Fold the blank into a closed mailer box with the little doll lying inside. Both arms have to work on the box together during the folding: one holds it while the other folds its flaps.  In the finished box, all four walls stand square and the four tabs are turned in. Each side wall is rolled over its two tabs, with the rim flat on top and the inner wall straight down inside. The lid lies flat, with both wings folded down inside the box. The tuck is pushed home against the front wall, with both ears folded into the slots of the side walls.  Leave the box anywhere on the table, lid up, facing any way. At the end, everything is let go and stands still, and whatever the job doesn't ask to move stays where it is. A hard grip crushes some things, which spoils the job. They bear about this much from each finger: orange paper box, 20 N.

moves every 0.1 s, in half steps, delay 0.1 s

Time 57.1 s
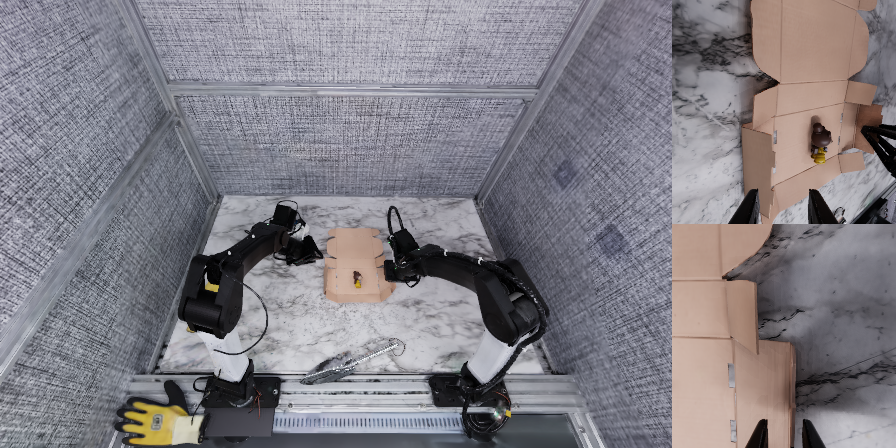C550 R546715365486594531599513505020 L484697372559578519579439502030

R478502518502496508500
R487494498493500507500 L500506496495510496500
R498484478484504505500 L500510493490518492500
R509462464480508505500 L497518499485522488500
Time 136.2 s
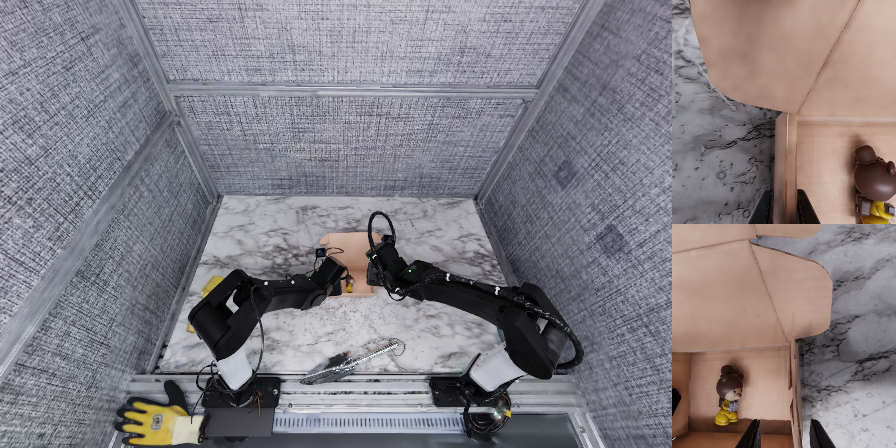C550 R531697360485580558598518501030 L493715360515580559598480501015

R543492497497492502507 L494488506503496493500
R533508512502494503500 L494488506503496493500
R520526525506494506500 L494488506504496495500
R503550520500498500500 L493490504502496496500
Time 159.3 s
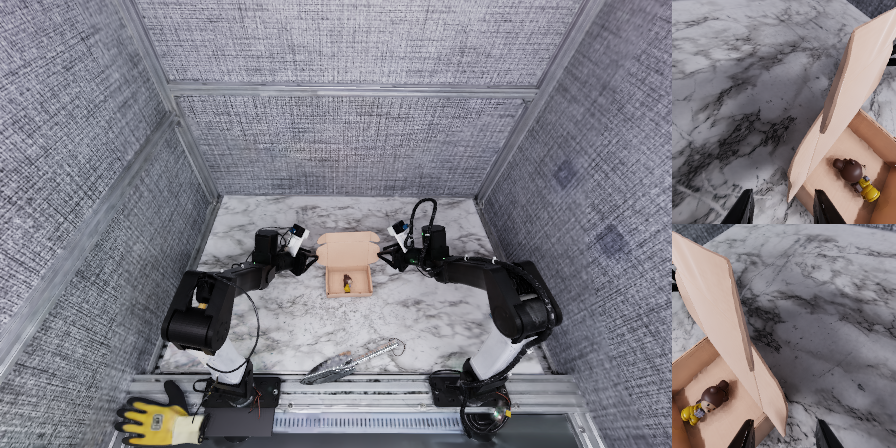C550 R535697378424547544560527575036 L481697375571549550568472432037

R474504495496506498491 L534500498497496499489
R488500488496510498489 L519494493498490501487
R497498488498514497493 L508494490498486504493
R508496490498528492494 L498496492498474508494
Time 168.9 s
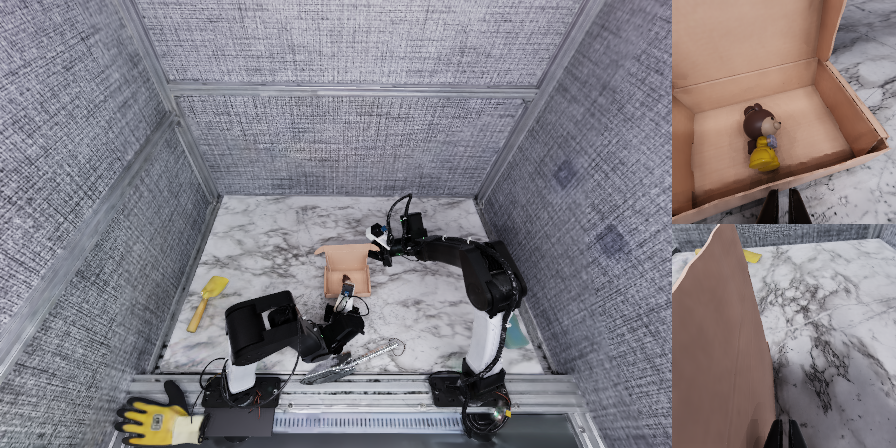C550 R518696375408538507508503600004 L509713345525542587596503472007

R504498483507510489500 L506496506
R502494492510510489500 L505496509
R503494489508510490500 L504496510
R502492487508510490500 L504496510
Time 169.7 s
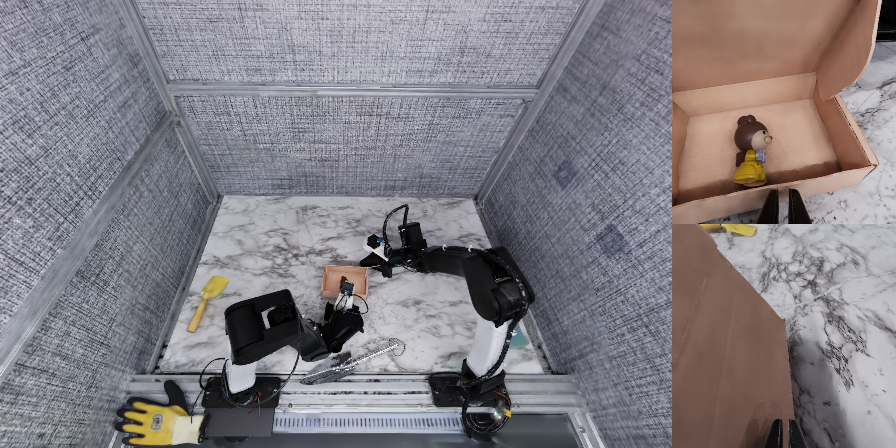C550 R519701369412546511514502599004 L509713346526542587596502471007

R501482490505502497500 L504498507
R501480494506502499500 L503498505
R501480497506502499500 L503498505
R501480497506502499500 L505498504
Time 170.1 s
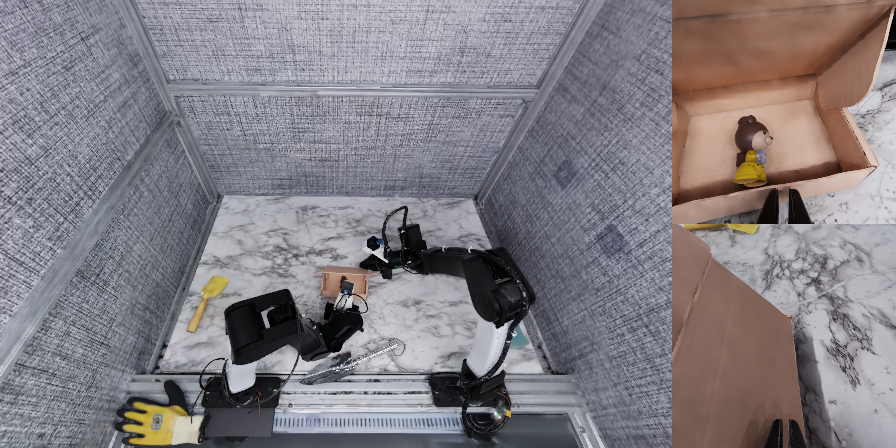C550 R519702368412547511513503599004 L509713347526542587596502471007

R502480496506502499500 L505500504
R502482499 L504500502
R503490501
hold
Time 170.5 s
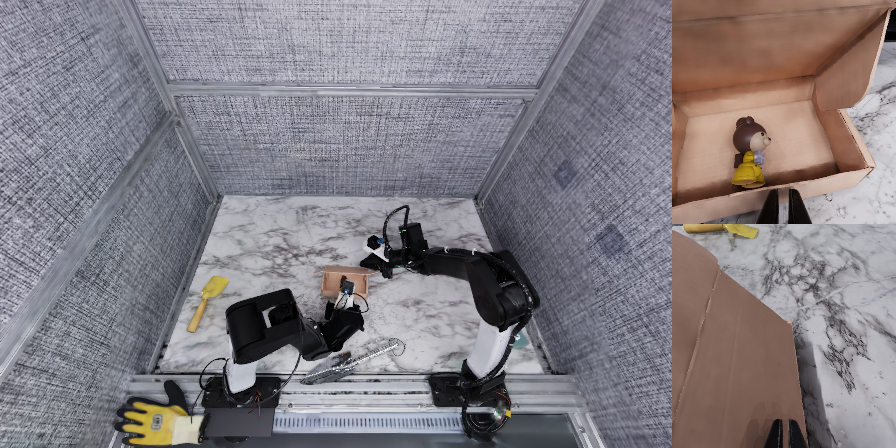C550 R519699368412546512514500599004 L510713347526541587596501471007

R502506499
R501506497
R501506497
R501504497
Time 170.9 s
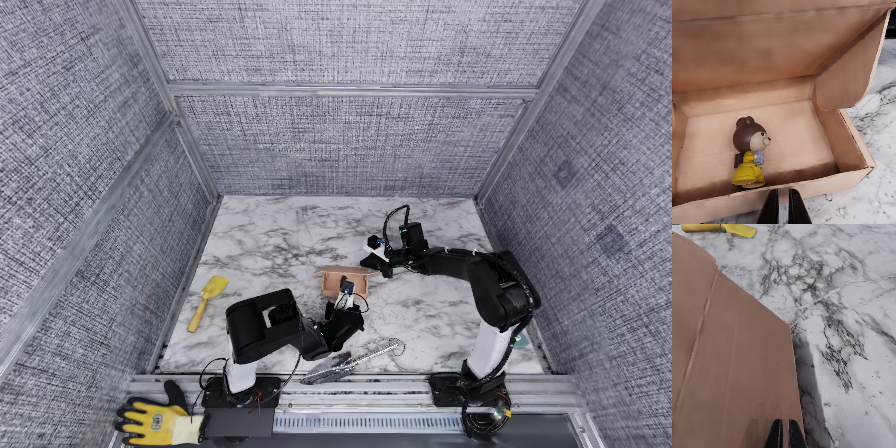C550 R519699368413547513515499599004 L510713347526541587596501471007

hold
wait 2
L515486493504514500500
L528474485507530496500
L529460482511542498500
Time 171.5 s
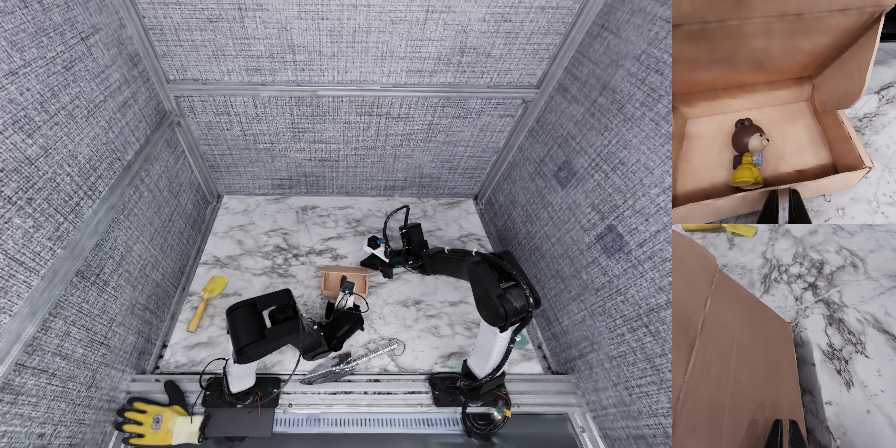C550 R519699368413547513515500599004 L511712347528541587595502469007

L523450481510546501500
L521430504515536493500
L526416524518526484500
L522440529515516486500
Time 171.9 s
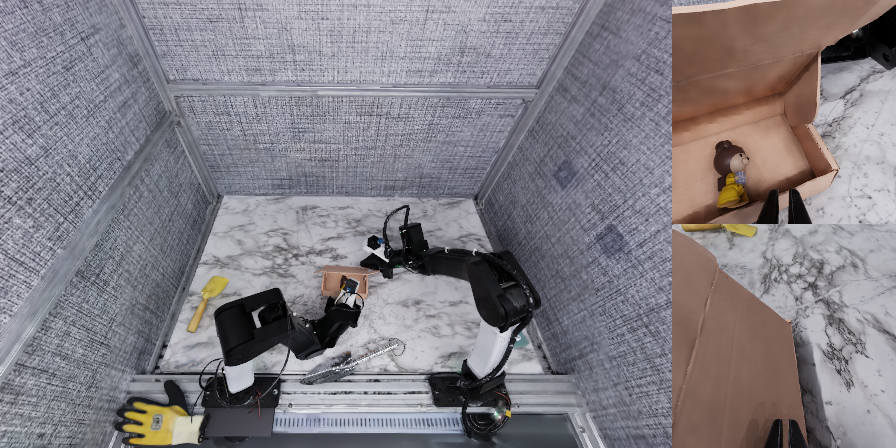C550 R519699368413547513515500599004 L513707347542537583589503454007

L523462526513512490500
L524470520511510491500
L522480517507508493500
L516488514504506495500
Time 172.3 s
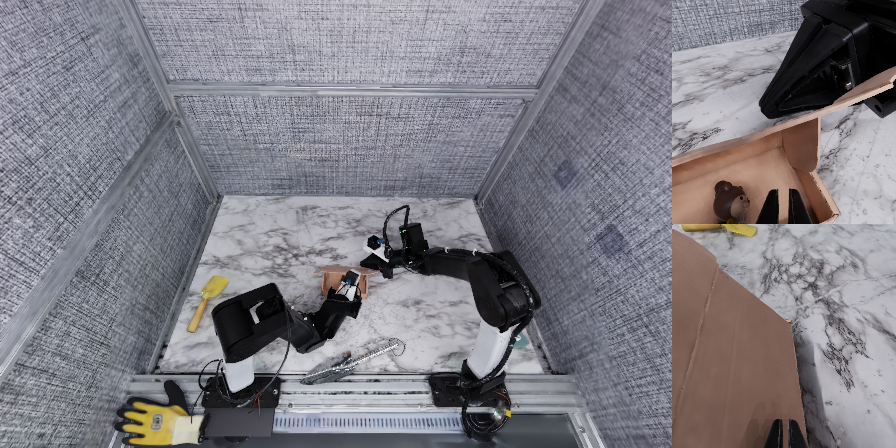C550 R519699368413547513515500599004 L515702352546531583587502451007

L513492513504504495500
L508496514
L506500513501502497500
L505496509
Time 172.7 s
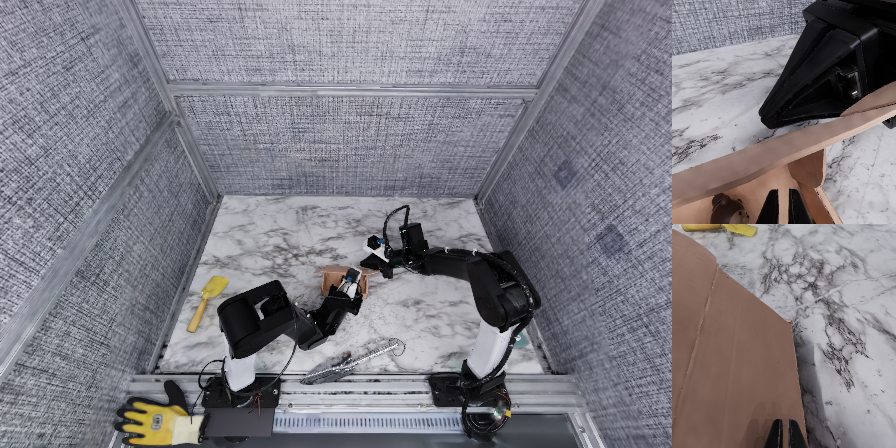C550 R519699368413547513515500599004 L516702354546530584587502451007

L508490505
L507494500
L506496499
L506496499
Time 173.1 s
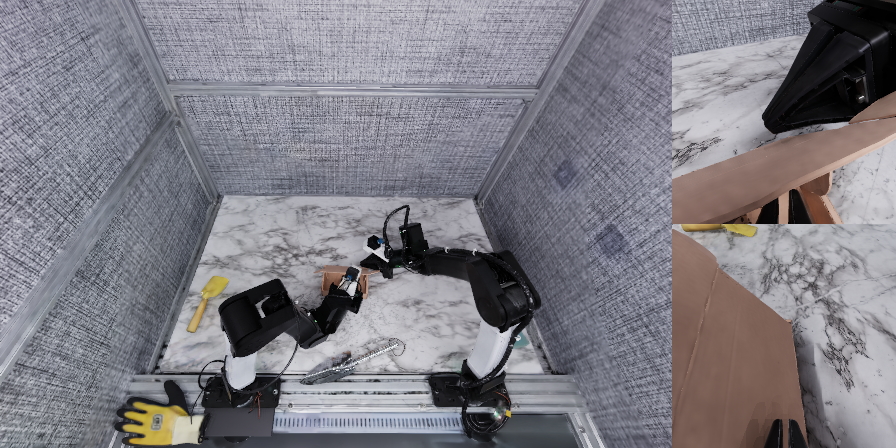C550 R519699368413547513515500599004 L516702355546529584587502451007

L506496499
L504496500
hold
hold
hold
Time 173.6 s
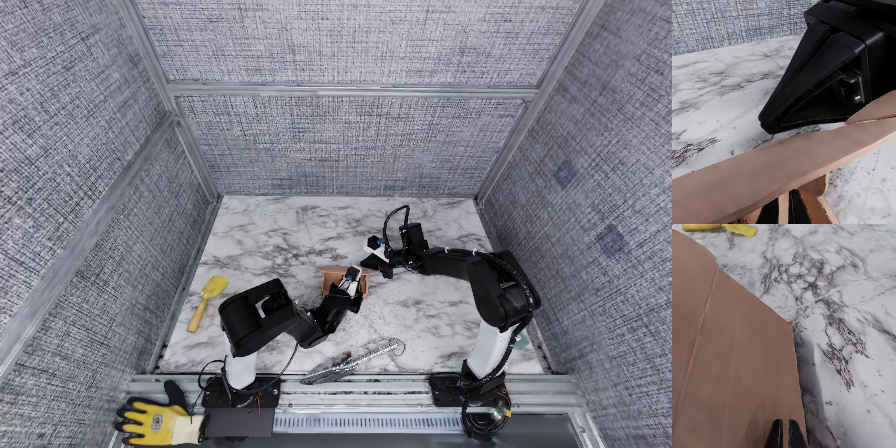C550 R519699368413547513515500599004 L516702355547529583587501450007

hold
L487494501502498499500
L474492504502494499500
L452492506502492499500
L438492503502490499500
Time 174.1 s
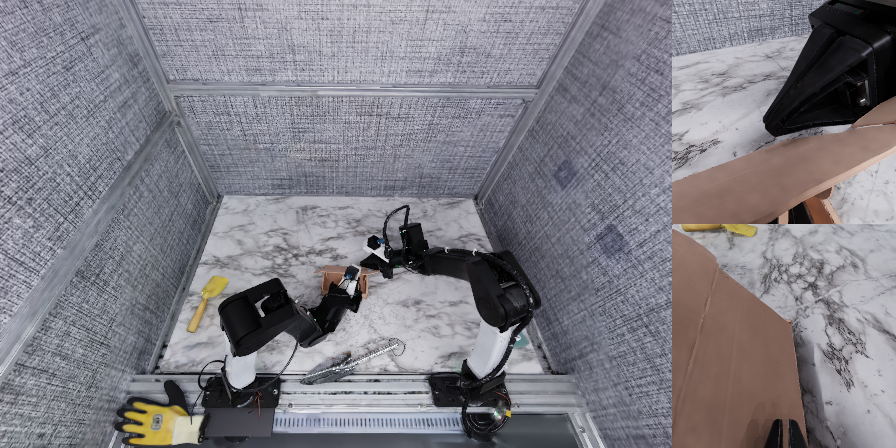C550 R519699368413547513515500599004 L515702356546529584587501451007

L445490499502492499500
L457486496503494498500
L465486496503494498500
L463490497
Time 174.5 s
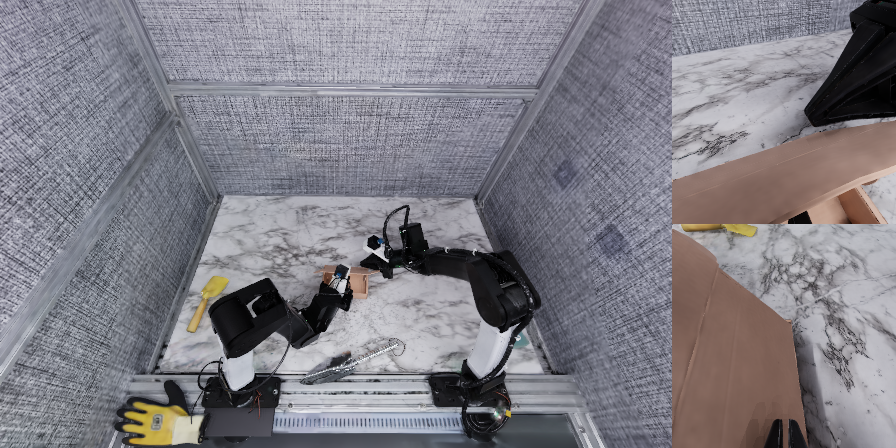C550 R519699368413547513515500599004 L508702357543529586589501455007

L466490498
L469492496502496499500
L480492494
L481494493
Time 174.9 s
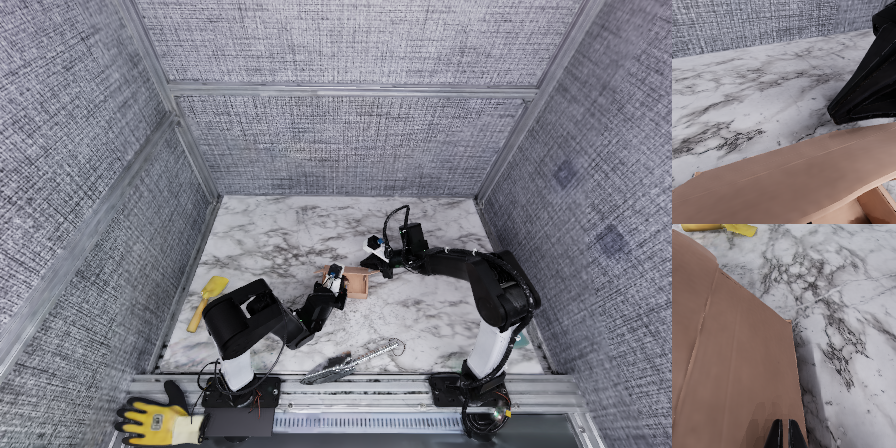C550 R519699368413547513515500599004 L503701358540529587591501458007

L478494495500496500500
L474496495
L475496494
L480500494
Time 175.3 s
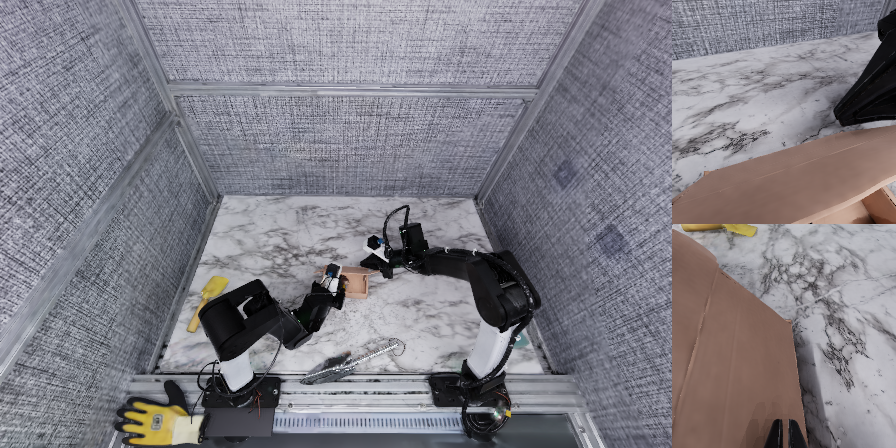C550 R519699368413547513515500599004 L501700358539528587591501459007

L486502492
L490498492
L490498492
L490498492
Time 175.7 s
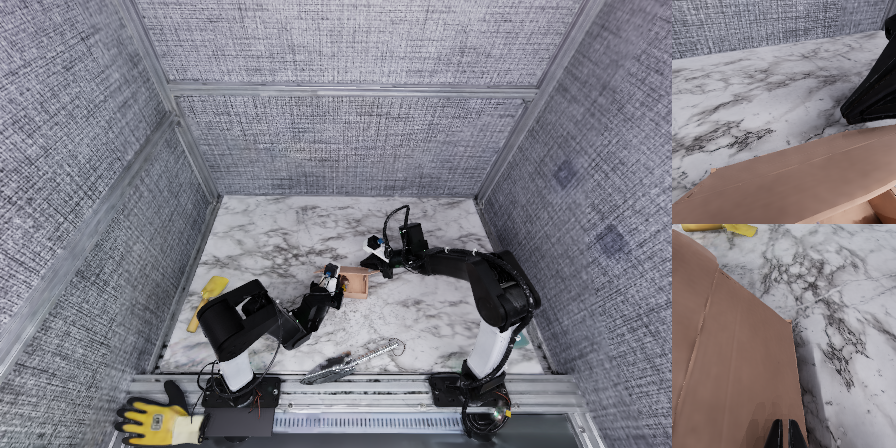C550 R519699368413547513515500599004 L500700358539528588591501459007

L491500494
L495502496
L496504498
hold
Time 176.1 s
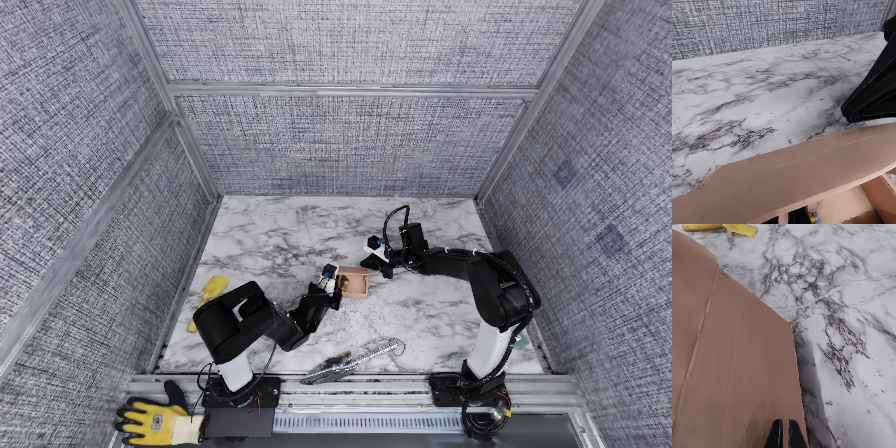C550 R519699368413547513514500599004 L499700357539528588591501459007

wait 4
L496500500500502500500
L488502500
L484504501
L486500499
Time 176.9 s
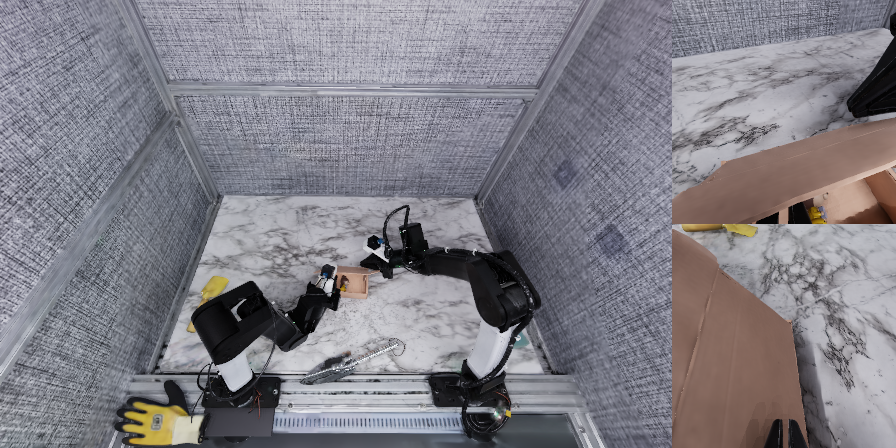C550 R519699368413547513514500599004 L497701357538530587591502459007

L489492502
L492486502504500495500
L495486503504500495500
L500486500504498495500
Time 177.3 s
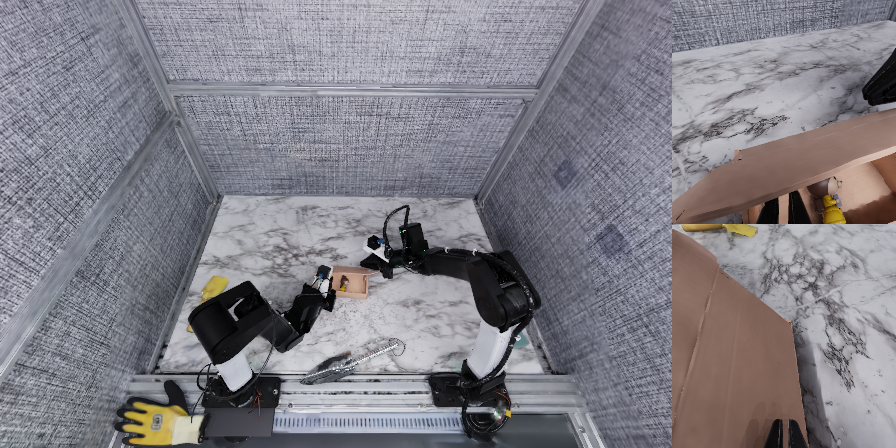C550 R519699368413547513514500599004 L494702357538531587591502460007

L503490498504496495500
L502498477501496497500
L500506458497494499500
L503512440493500500500
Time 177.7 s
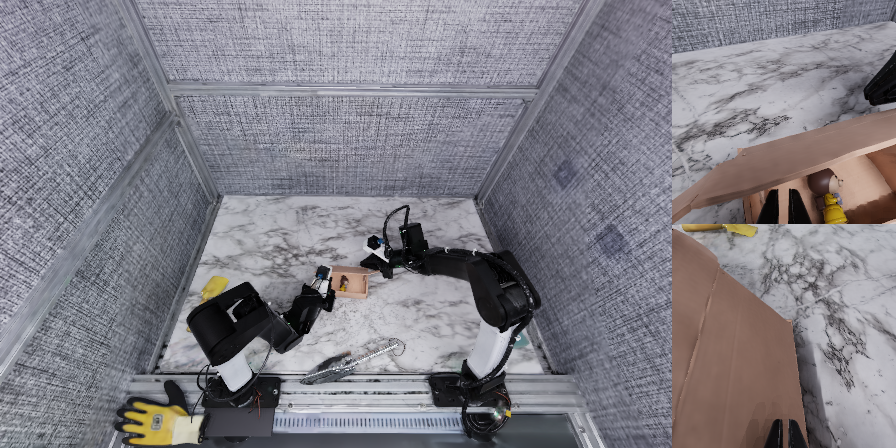C550 R519699368413547513514500599004 L494702355537531587592503460007

L504514441492502498500
L501516452492500498500
L499522461491500501500
L499522468491500501500
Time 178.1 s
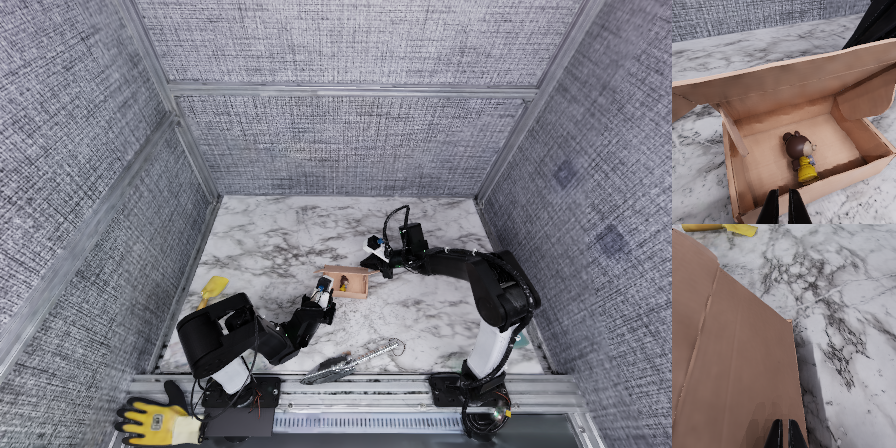C550 R519699368413547513514500599004 L495704346540534585590502457007

L497522472491500501500
L497518476493500500500
L499516479493500500500
L499512484
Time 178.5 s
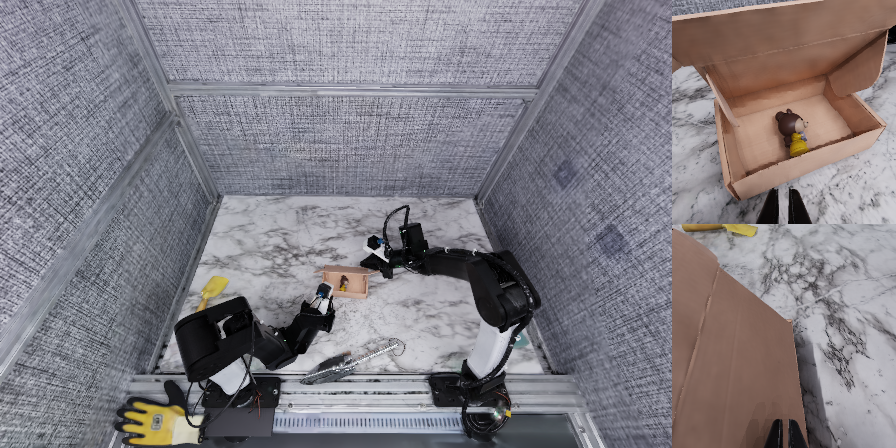C550 R519699368413547513514500599004 L495707342541538583589502455007

L502510485
L501512483497500499500
L501512483496502500500
L500510488
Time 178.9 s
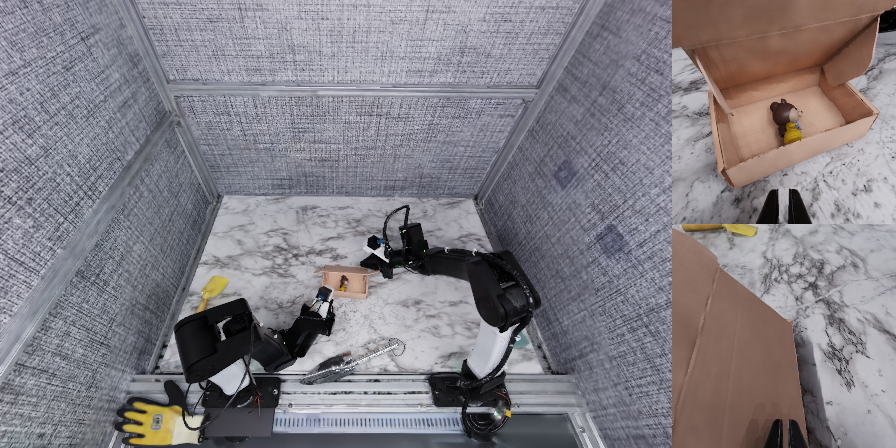C550 R519699368413547513514500599004 L495708340542539582588502453007

L502504492
L503502493
L503502493
L503504493
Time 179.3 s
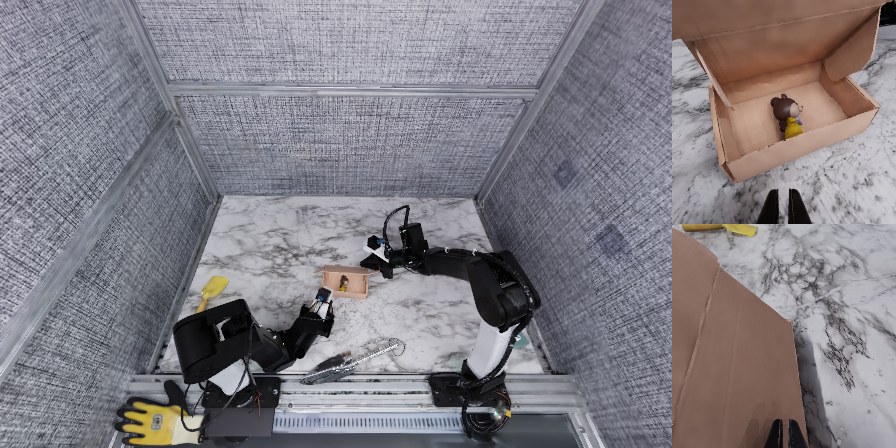C550 R519699368413547513514500599004 L494708339542540582588503453007

L506504494
L504504495
hold
hold
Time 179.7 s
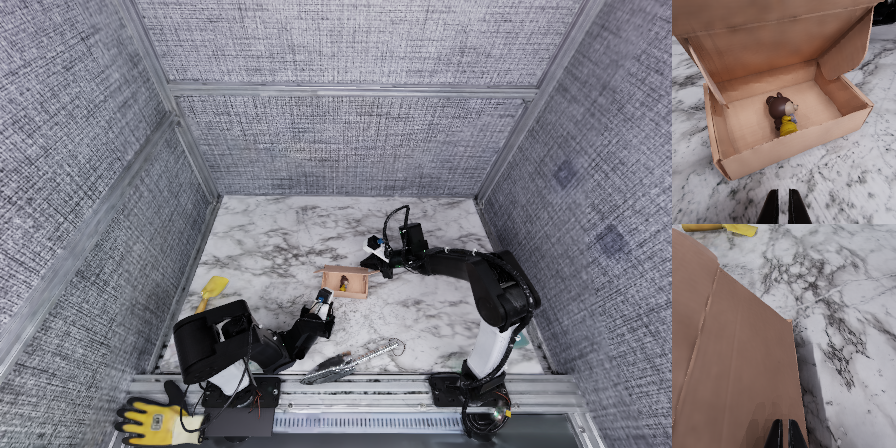C550 R519699368413547513514500599004 L495708338543540581588501453007

hold
hold
L494514494491504505500
L489526486483512510500
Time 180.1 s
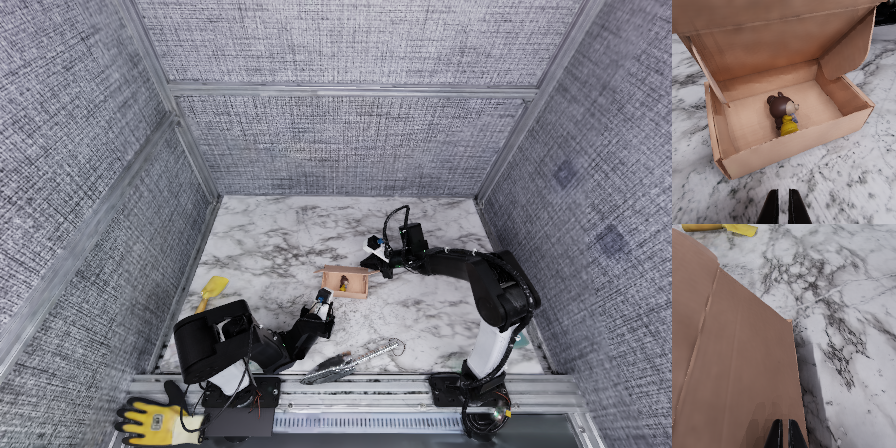C550 R519699368413547513514500599004 L495709338542540581588501453007

R500496507503510501500 L479522485479514508500
R498492513506522501500 L470512486477516505500
R499494506504530500500 L466508486476516503500
R500486500507534500500 L466510483473518502500
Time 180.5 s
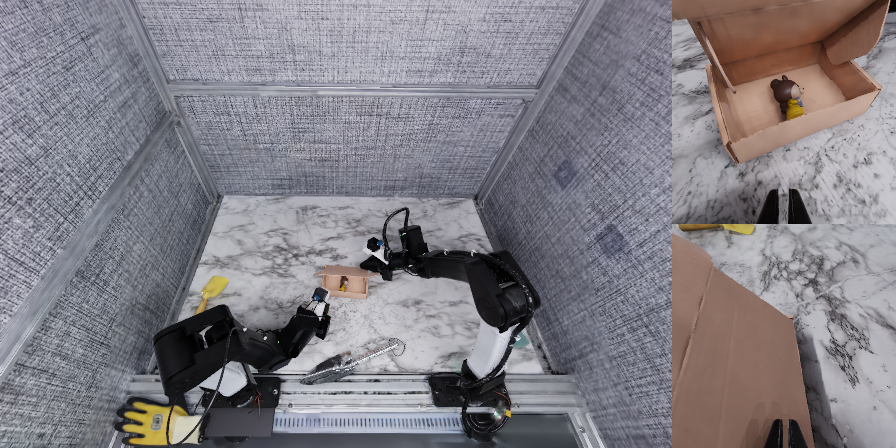C550 R519702366413548515518502598004 L491710337544547576587498451007

R502482492507534496500 L469514479473522505500
R505484485508534490500 L469518477473522505500
R503492482503534489500 L471516476473524505500
R504500479495534489500 L473512475474524504500
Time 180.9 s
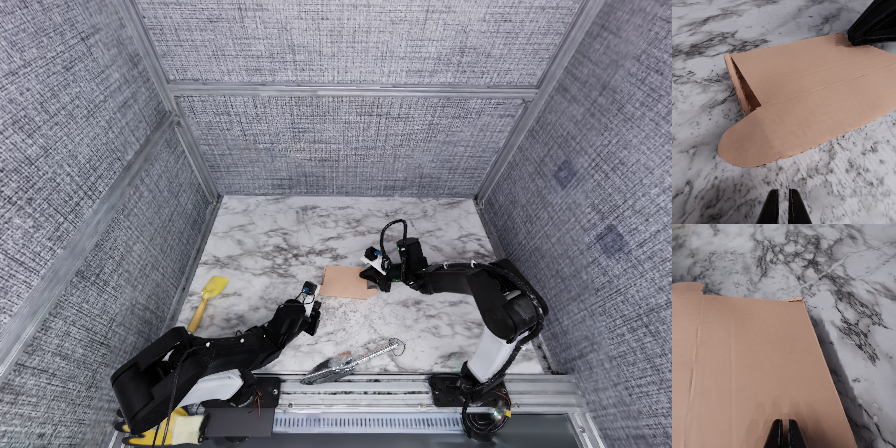C550 R518705360418552523529504596004 L485709338548554569585491449007

R506506482488536488500 L475506478476526503500
R506506487485538491500 L480496479478526499500
R505500492489532493500 L483486484480526498500
R504498495491526494500 L486480485482526494500
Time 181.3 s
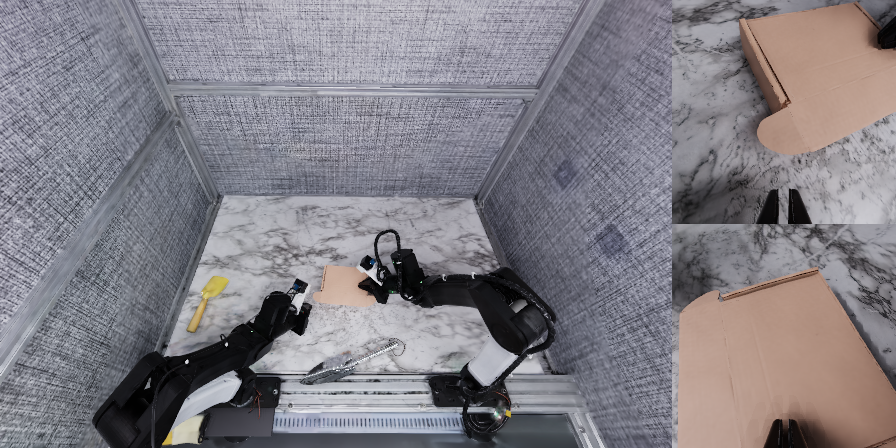C550 R517709353424560527540510591004 L478710336550562560583485447007

R507498503492522495500 L488474500482514490500
R509500504492520495500 L493470511483500484500
R509500504494516494500 L504472518480490479500
R508502502497514495500 L513474520478484476500
